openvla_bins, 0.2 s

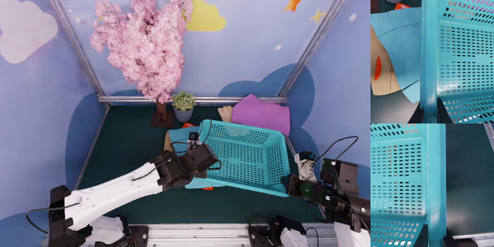R 371 211 582, -5 9 99, 97 24 3, 17. L 43 152 613, 26 7 96, 96 3 -26, 15. Camera 793, 1 -63 -77

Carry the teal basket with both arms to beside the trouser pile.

163 133 126 129 133 133 0 164 127 131 127 131 133 0
